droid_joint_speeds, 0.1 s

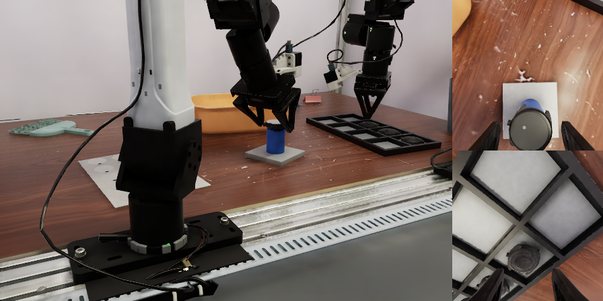R joints 1 96 62 -53 2 -39, 297 -302 44, 4 -1 -100, 61 -79 3, 49. L joints -49 90 54 -27 9 16, 217 12 72, 18 -45 -88, -92 -39 1, 63. Camera -429 419 266, 86 -41 -32, -43 -90 0

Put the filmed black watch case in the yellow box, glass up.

[0.01, 0.01, 0.01, 0.00, 0.00, 0.01, 0.49, 0.00, 0.00, 0.00, 0.00, 0.00, 0.00, 0.31]
